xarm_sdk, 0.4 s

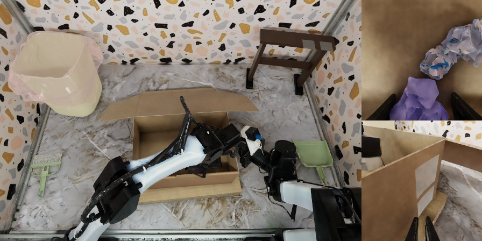R 336 -187 93, 70 66 -28, 68 -73 -1, 9. L 264 -69 68, 16 2 -99, 4 -100 -1, 67. Camera -4 -1 850, 48 0 -87, 0 -100 0
right.set_servo_cartesian([336.0, -187.1, 93.0, -177.4, -73.9, 40.2])
right.set_gripper_position(82)
left.set_servo_cartesian([264.3, -69.1, 67.6, -179.4, -9.4, 2.4])
left.set_gripper_position(613)

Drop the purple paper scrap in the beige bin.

right.set_servo_cartesian([336.6, -221.9, 112.3, -176.8, -74.0, 40.0])
right.set_gripper_position(74)
left.set_gripper_position(460)
